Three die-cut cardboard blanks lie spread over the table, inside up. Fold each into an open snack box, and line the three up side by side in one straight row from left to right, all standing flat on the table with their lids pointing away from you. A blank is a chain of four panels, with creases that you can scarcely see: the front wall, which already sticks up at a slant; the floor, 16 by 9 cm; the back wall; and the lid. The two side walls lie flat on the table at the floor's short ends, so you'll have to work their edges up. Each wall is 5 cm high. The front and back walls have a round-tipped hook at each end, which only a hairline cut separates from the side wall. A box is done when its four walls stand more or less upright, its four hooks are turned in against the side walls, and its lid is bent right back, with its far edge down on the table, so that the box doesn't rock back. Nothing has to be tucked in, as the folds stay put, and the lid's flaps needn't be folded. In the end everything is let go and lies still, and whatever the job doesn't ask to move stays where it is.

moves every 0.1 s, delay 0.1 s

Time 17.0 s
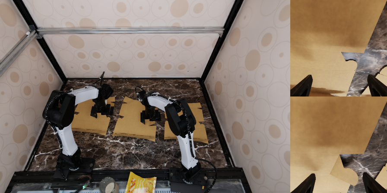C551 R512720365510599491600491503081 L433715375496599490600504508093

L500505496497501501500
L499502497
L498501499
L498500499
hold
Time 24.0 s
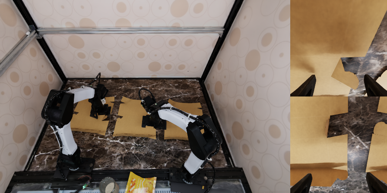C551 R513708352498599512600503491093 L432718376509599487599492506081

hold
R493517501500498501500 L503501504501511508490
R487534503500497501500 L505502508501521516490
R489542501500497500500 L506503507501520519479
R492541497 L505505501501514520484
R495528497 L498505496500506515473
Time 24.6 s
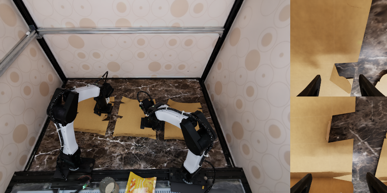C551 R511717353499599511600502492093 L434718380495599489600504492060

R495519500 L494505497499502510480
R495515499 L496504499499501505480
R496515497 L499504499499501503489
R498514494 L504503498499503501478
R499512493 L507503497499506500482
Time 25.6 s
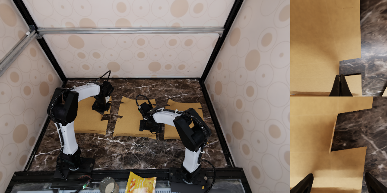C551 R509724355497599513600504493086 L429715382489599490598509481001

R495507491498499498494 L525498492497510490500
R495508492497499498493 L525498493499508495517
R494508492497499498500 L521498494499506496517
R496508492497498498495 L511491497499503497524
R497509492497498498500 L505484498500502498513
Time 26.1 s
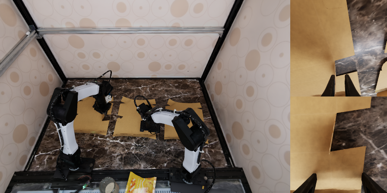C551 R509724354501599513600500492076 L433714381497599487596500473020

R498509492497498497494 L504476498500502498519
R498509492497498497500 L503472497500502498513
R499510491497498496495 L502475475506495499540
R500510491497498495500 L500479454513489501534
R500511490497498491494 L498485437518484501535
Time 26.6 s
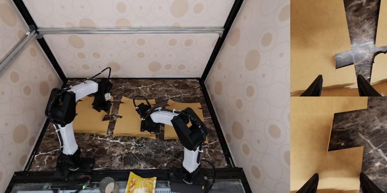C551 R509724354504599513600497492070 L433708378497599489597500476066

R500511490496498487495 L501489440522481501519
R500509490495498481492 L502495470519484500509
R501508490495498477494 L501499493512488500500
R500507490495499475492 L502501509507492500500
R500507490495499475494 L500503508504495500500
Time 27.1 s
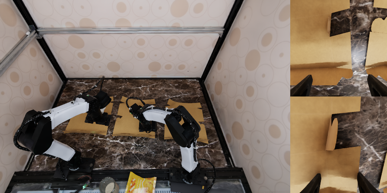C551 R510722355524596512597477493061 L433704358495600505599505490093

R500509490495499479493 L500504505503498500500
R499510490496500482495 L501503504
R498500492497500493517 L500504502
R497490494497500502519 L500503500
R496494495498500515520 L500502499
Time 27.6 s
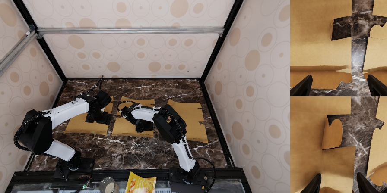C551 R511720354547587511588453494067 L433704359495600508600505493093

R492499496499500526509
R492503497501499532505
R492505499502498534500
R491504501502497525500
R489501502501496516500
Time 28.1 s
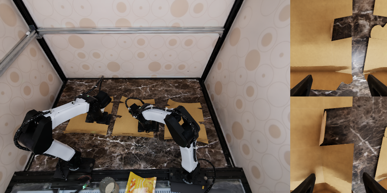C551 R511721353521597510597479491082 L433705360495600508600506493093

R488499502501496509500
R493498498500496504500
R498498496500497502500
R500498495499497501500
R501498495
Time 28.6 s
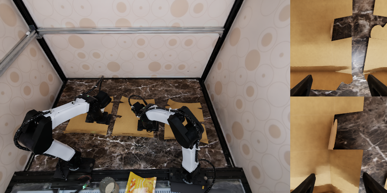C551 R508722355511599511599489492082 L433705360495600508600506493093

R501497496
R501497497
R501498498
R501500498
R501501498
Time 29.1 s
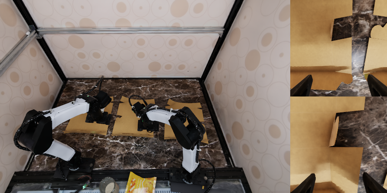C551 R508721354510599511599491494082 L433705360495600508600506493093

R501501498
R501501498
R501501498
R501501498
hold
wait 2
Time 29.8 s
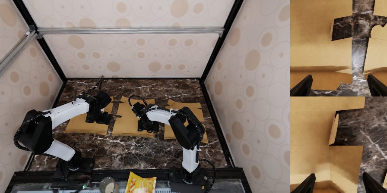C551 R508721353511599511599490494082 L433705360495600508600506493093

hold
R501499500501501504508 L496518500500497500500
R501497499501501508508 L493535500500495500500
R500494499502501512508 L494541500500496500500
R496489504503501515500 L498535505502496499500
R495495508504501512500 L503521511505497497500
R494503509503500508500 L504513512505498497500
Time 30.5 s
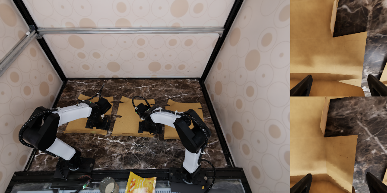C551 R509720350503599510600498494093 L430717356493600504600508495093

R493509508502500505500 L502509510504498498500
R494512508502500504500 L501509508503498498500
R494513508502500503500 L499508505
R495515507 L499507504
R495514507 L499505503
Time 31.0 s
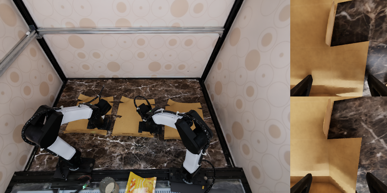C551 R508722351498599511600502494093 L431721358495600507600506496093

R496513507 L498505503
R497510506 L495505502501499500491
R497508506 L491505502501499500491
R495508505500501501491 L489505502501499501489
R492508504500501500491 L486505502501499502494
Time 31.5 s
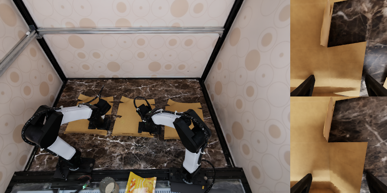C551 R507724351498599512600503494091 L431722358498600507600502496083

R491508504500501500489 L488506502501499501494
R491507505500501499494 L489507501
R491507505500501500494 L491507501501499500495
R492507505500501499500 L492508501500499500495
R493508504500501499495 L493508501500499500493
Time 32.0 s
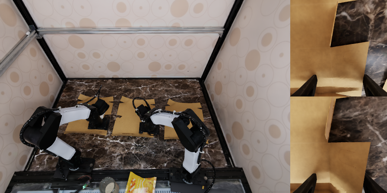C551 R507724351500599512600501494077 L431721358501600507600499496076

R494508505500501498500 L493509501500499500494
R496509505500501497500 L494509501500499499493
R498509504499501497500 L495510501500498498494
R499509504500501496495 L494510500500498494492
R500510504500501494495 L493510499499498490493
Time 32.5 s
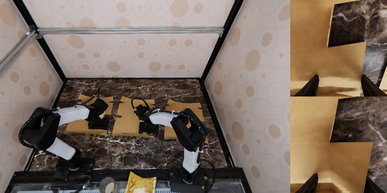C551 R507724351502599511600499494071 L431721358505600507600495495070

R502510503499501490494 L493508499498498484491
R504510503499501486500 L493507499498498481493
R504508502498501480493 L492507499498498479491
R504507502498501475495 L492507499498498479493
R505507502498501473493 L491509499498499483492
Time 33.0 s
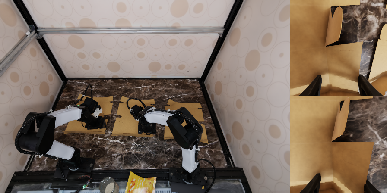C551 R506723352515598510599486495062 L431719359532594507595468497060

R505507501498502472495 L491510499498500487494
R505508501498502476494 L492500501499500499517
R504509501498502479500 L493490502499500508519
R503500502499503490518 L493494503500500521520
R502490505500503499520 L491498505502498530509
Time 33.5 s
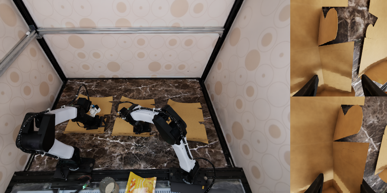C551 R506721352542590509591458496058 L432717359545589505589455497075

R500494506502503513519 L495501504503498531500
R497499507503503524509 L493502505504496531500
R495503507503502530505 L490500508504494522500
R491506510504501533500 L491499508503493513500
R486506512504499525500 L492497507502494507500
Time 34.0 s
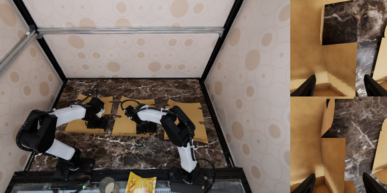C551 R509720350529595507596472493081 L431719358513599506599487493081

R485504512504498517500 L496496506501496503500
R484500513504498510500 L498495505501497502500
R489499510503499506500 L500495505
R494499507502499504500 L501496504
R496499507502500503500 L501498502
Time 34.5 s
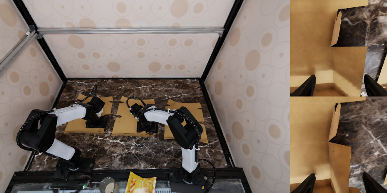C551 R507721352513599509599487493082 L430718360508599508600492497081

R497499506502500502500
R498499504
R499499502
hold
hold
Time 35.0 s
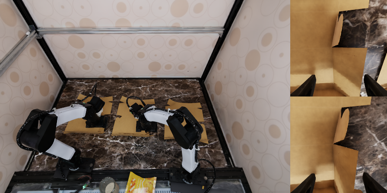C551 R505721353511599511599490494082 L429718360508599508600492498081

hold
R504500502501501508500 L501501501500500507500
R507501503502501516500 L502502501501500515500
R508501502502501520482 L503502501501500519483
R502500504502500520482 L500501500502499520483
R493501504502498515472 L494501499502497514472
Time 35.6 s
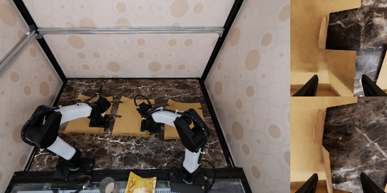C551 R510722353500599511599502490069 L432719360496600508600504495069

R490503503501497509481 L491501499501497509480
R493503501501497505472 L493502498501497505471
R500504500501498503481 L499502498500498503481
R504501499500499501473 L502499498500498502474
R505496498499499499482 L503496498500499500483
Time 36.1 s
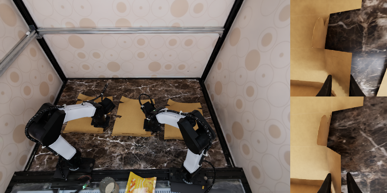C551 R508722354489599513599512492023 L432719360487599509599513497024

R497489499499500496481 L495490498499499497478
R491486499498500492490 L489488498499499492484
R485487500498501490500 L488491498498500487491
R479493499497501489500 L488495497498503486500
R496504493496503490500 L500497493498505491500
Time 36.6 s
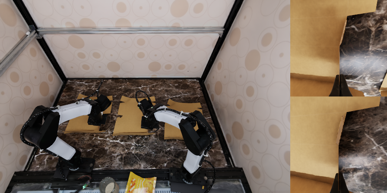C551 R504715356491598515599510495001 L427714362489599509599511501001

R515508488496504491499 L516499489499507494500
R527508485496504493499 L530501487499508496499
R531507484497504495499 L533502487499507497499
R522502490499503497517 L522501491499502498517
R513499495500502498517 L511501496500500498517
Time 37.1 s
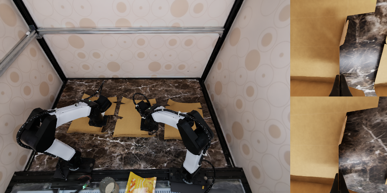C551 R507716352497599511600504493003 L433713358495600509600505492003

R505493498500501498524 L504492500500498498524
R505488498500500498513 L502485500500499499513
R505479499500500498519 L502476500500499499519
R503471501500501498512 L500472498500499499512
R501477497499513496527 L498479491498512497527
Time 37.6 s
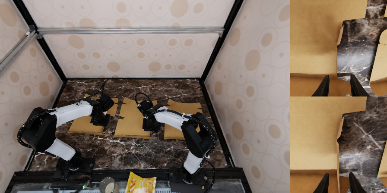C551 R509713351497599511600504492038 L436709359496600509600505493038

R503487489497526494522 L496487484497525496522
R505496481496540491532 L496494478496539494532
R504499476496549489522 L496498474497549492522
R504501479498551488517 L498500473498552491518
R507504480499552486507 L500500474499552491507
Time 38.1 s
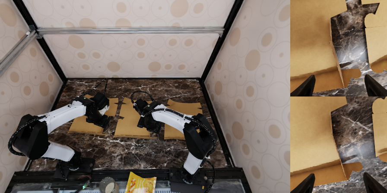C551 R506706348504599510591500459085 L434704356504600508592499461085

R510505485499538488500 L503500481500538493500
R510504491499525490500 L503501486500524495500
R510503495499514493500 L503502490499514496500
R507503497499508494500 L502502492499508497500
R506503498499504494500 L501502493499505497500
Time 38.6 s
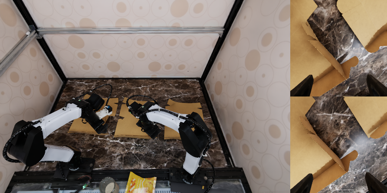C551 R506706344513599506571495430090 L434704352512599505573494431090

R506503498499503494500 L501502493499503497500
R505503498499501495500 L501501495
R503502498499500496500 L501500498
R501501499
hold
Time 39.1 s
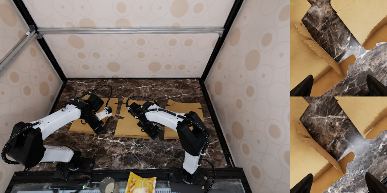C551 R508707344518598505568491427090 L434704351515599503570492429090

hold
hold
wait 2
R499517497 L498517497
R498534495500498501500 L496534494
R499543495 L496541495
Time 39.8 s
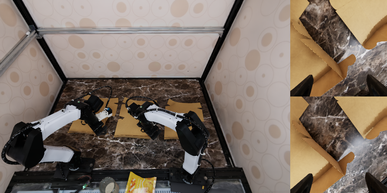C551 R508709344519598505569490428090 L433707349515599502570491429090

R498543499 L500535503
R494530504502500503500 L505523512504501499500
R493522506503500504500 L506516513504501498500
R495516505503498503500 L506512511504500499500
R498515503502497502500 L504511508503498499500
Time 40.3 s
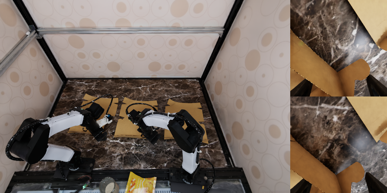C551 R508721342520598504569489429090 L432719347514599501570491429090

R500513505502488500495 L505510509503489498495
R502511508502479499495 L505509512503480498495
R502509511499470500488 L505507514499471499488
R502508513496465502491 L504506516496466501491
R500508513490462505483 L502506517491462504483
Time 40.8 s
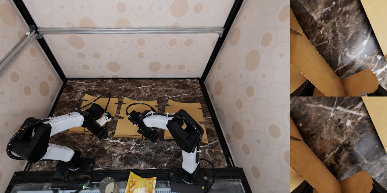C551 R508723345520598509581489442079 L433721350514599506582492443079

R497508513485460508488 L501506517487461505488
R495509509484467508482 L498507513486468506482
R493509506484473508488 L497506509487475505488
R492508502489483509484 L497505505492485505484
R492507499493491510490 L498504502496493506490
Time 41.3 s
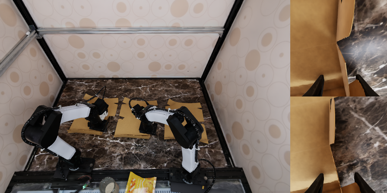C551 R508723349511599501597490478051 L431721355504600496598495479051

R494501497497490512473 L501499501499492509473
R496495496498487514478 L503493501500489512477
R500493495499489515475 L503492501500490514475
R502491496500493515486 L499493501501491515485
R496491501502495513494 L494496500500494512493
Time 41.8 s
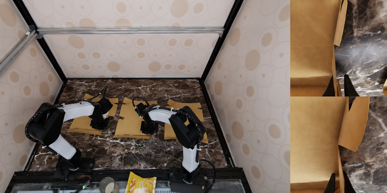C551 R508723348501600497599499490011 L434719355498600496599502488011

R492492503502497510500 L492498499499496509500
R491493504502497508514 L493499500499497506515
R493494503502498507514 L494498502500498505515
R494482504502499507520 L496487502500499505521
R494470504503499507513 L496475503500499505514
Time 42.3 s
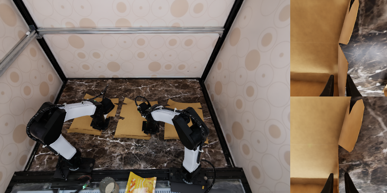C551 R508723347497600496600503492023 L433718354492600495599507492023

R494456504503499507519 L497462503501499504519
R494447504503499506513 L496454502501499504512
R519455511500502503527 L513462508498501502527
R546467516496505499521 L530475515495503501521
R574482522493508495532 L551490524492506498532
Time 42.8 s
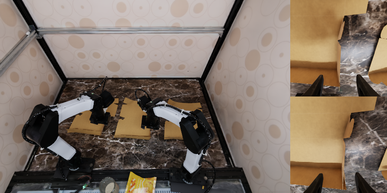C551 R509709351494600499599506491061 L437705359494600498599506491060

R585489526492507494522 L563500527490507496521
R581505525493504493517 L563515526490506495517
R575522523493502493506 L560526524492506494507
R546539512495499495500 L537540512493503497500
R521545506498496499500 L519547505496502499500
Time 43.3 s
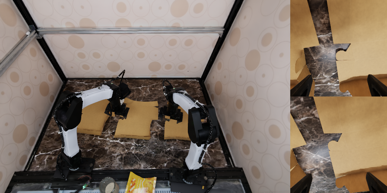C551 R541709363503599490596494474093 L460708372500599489598498482093

R502532504502495501500 L508533501
R498518506503496502500 L504520501
R498507509504498502500 L504510503
R498504507504498502500 L503508501
R498503505503499502500 L502508499
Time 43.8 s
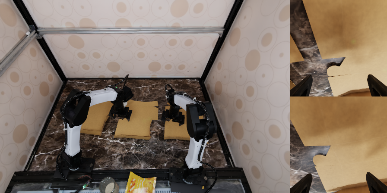C551 R545718363506599487597491476093 L462716372502599487598495482093

R498503504502499502500 L501508499
R498503501 L500508498
R499503499 L500505499
R499502499
hold
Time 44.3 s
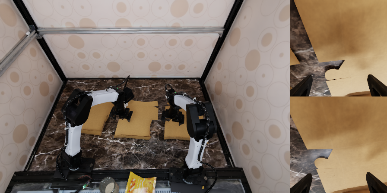C551 R544719364505599490597492477093 L463718372501599486598496481093

hold
hold
hold
hold
hold
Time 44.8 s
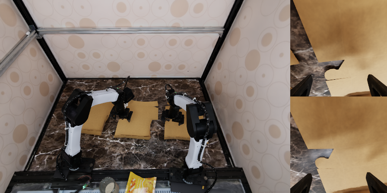C551 R544719364504599490597493478093 L463718372501599486598496481093

R498500506500501500500 L502496498
R496501513500503500500 L504493496
R496504513500503500500 L504498496
R498506510501503500500 L501503497
R499506504 L499506499
R499507504 L498508500
R500508502 L498511499
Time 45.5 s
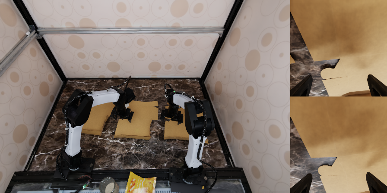C551 R543721367504599489597494477093 L465718371501599487598496480093

R500510500 L497513498
R500510499 L497513498
R500509500 L497511498
R500506501 L497508499
R500505501 L497506498
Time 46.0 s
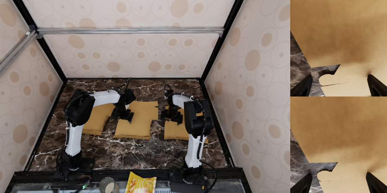C551 R543723367504599490597494477093 L465721371501599487598496480093

R503506499500502500491 L500506497500500500490
R507506497500502500491 L503506496500500500490
R508506497500502500490 L504506495500500501490
R510506496500501500494 L504506495500500502495
R509506496500501500493 L503507496499500502494
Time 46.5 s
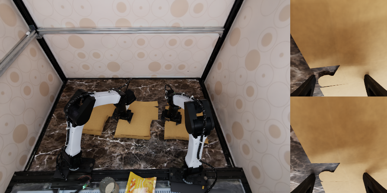C551 R543724367501600490597497476081 L465721371500599488598498480080

R507507496 L502507497499500502500
R505507497500501501495 L501507497499500502495
R504508497500501502500 L500508497499500503500
R503508498 L498508497499500504495
R501508498501500503500 L497508498500500504500
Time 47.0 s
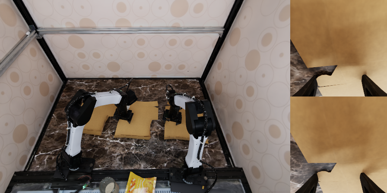C551 R544724367500600491597498476072 L466721371498599488598500480073

R500509498501500504495 L495509498500500505495
R498509498501500506495 L495509498500500506500
R499509498501500509492 L494510497501499510494
R500509496502500513495 L494509496502499514495
R500508495503500518492 L495508496503499520493
